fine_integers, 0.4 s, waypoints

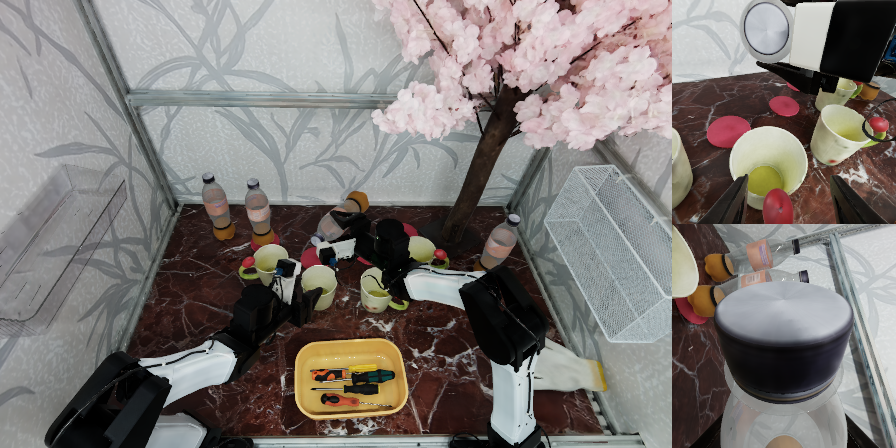R 472 44 204, 69 72 -10, 21 -7 97, 62. L 321 104 150, 78 -56 -28, -53 -83 17, 60. Camera -142 51 886, 67 -1 -74, 1 -100 2
47219,4437,20388,9744,18448,18177,6209,32149,10447,14991,21449,-4787,15122,5972

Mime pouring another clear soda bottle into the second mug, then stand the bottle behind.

48595,5889,20203,14811,17623,19707,2104,34365,15258,17355,21461,-4065,16516,6004
